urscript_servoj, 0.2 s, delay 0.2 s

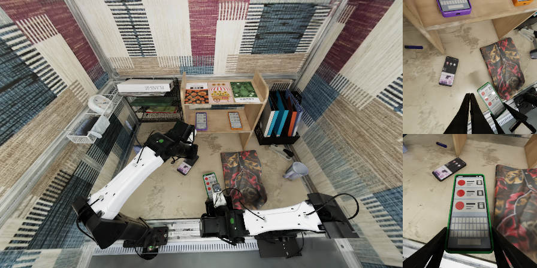R joints 90 85 52 -45 48 72, 130 -31 113, 73 13 -68, 20 -98 2, 70. L joints -37 89 94 -63 2 -18, 306 68 251, 38 -35 -86, -38 -90 20, 0. Camera -24 37 799, 63 -2 -78, -5 -100 -1
servoj([1.5657, 1.4846, 0.9132, -0.7812, 0.8291, 1.2485]) # right
rq_move(57) # right
servoj([-0.6495, 1.5549, 1.6396, -1.0961, 0.0372, -0.3154]) # left
rq_move(255) # left

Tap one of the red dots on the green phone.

servoj([1.3679, 1.2245, 0.8538, -0.5173, 0.6623, 0.6369]) # right
rq_move(98) # right
servoj([-0.6156, 1.4535, 1.5935, -1.1308, 0.2063, -0.2167]) # left
